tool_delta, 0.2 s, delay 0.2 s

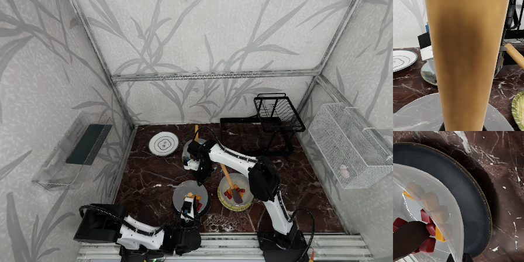R -17 813 373, -23 94 -26, 58 35 74, 6. L -49 758 276, 19 6 98, 98 -1 -19, 17. Camera 904, -3 75 66, 100 4 0

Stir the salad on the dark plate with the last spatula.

R500500500500500500495 L506470543525501488483
